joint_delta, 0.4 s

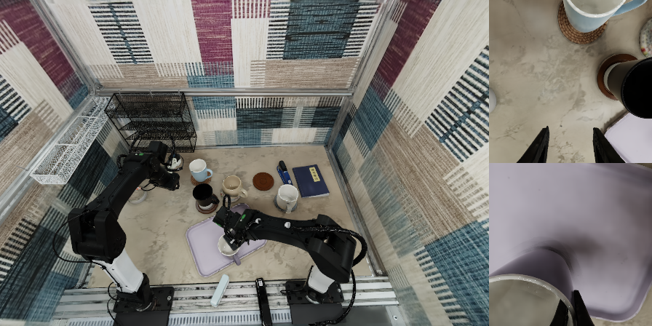R joints 60 94 61 -43 6 18, 189 -27 76, 21 15 -97, 65 -76 2, 6. L joints -9 102 92 -64 3 9, 388 237 167, 25 -9 -96, -32 -95 0, 43. Camera -103 -59 901, 63 -1 -78, -4 -100 -1

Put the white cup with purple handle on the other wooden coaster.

R439465563430482458494 L500500500500500500501
